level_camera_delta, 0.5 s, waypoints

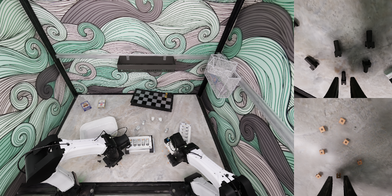R 167 827 284, -12 97 19, 87 1 50, 18. L -179 829 265, -2 100 -1, 68 2 73, 19. Camera 854, 1 72 69, 100 -1 0

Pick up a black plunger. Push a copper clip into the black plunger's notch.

R501511501500499500501 L500510497499498498501
